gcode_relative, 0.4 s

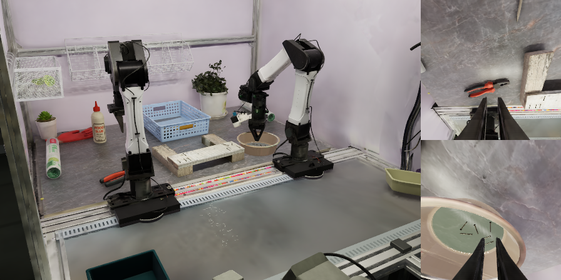R 222 -266 38, -1 -1 -100, 72 -70 0, 19. L 281 274 147, -1 0 -100, -3 -100 0, 20. Camera -931 530 587, 83 -41 -38, -44 -90 0

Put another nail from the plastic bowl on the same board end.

T1 G91 G1 X1.7 Y0.2 Z-20.0 A0.1 B0.1 C-0.3 S0.0
T2 G91 G1 X0.0 Y0.0 Z0.0 A0.0 B0.0 C0.0 S19.8
